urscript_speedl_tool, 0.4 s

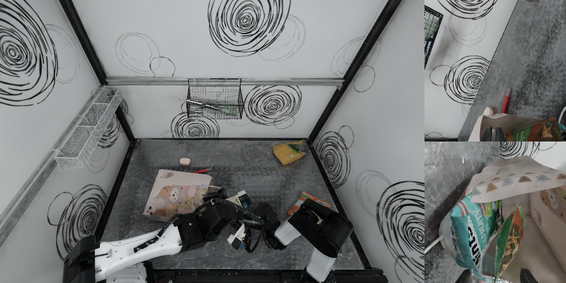R 54 800 301, -94 21 27, -19 -98 7, 40. L 40 640 329, 25 38 89, 41 79 -45, 4. Camera 892, 0 74 67, 100 -1 0

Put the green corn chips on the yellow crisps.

speedl(in_tool([0.003, 0.000, 0.072, -0.08, -0.09, 0.13]), a=5) # right
rq_move(146) # right
speedl(in_tool([-0.001, -0.001, 0.000, 0.00, 0.00, 0.00]), a=5) # left
rq_move(255) # left
